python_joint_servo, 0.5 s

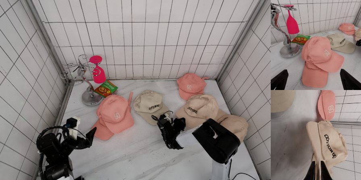R joints 37 112 41 23 69 -44, 366 -223 60, 75 -61 -27, 21 -16 96, 9. L joints 29 31 24 -15 50 16, 249 292 226, 88 -39 -25, -40 -91 1, 91. Camera -96 61 903, 64 0 -77, -1 -100 0
right.servo_j([0.642, 1.960, 0.713, 0.399, 1.212, -0.766])
right.gripper.move(0.009)
left.servo_j([0.506, 0.545, 0.421, -0.258, 0.870, 0.281])
left.gripper.move(0.091)

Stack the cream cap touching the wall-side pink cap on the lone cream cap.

right.servo_j([0.646, 1.698, 0.804, 0.074, 1.165, -0.807])
right.gripper.move(0.000)
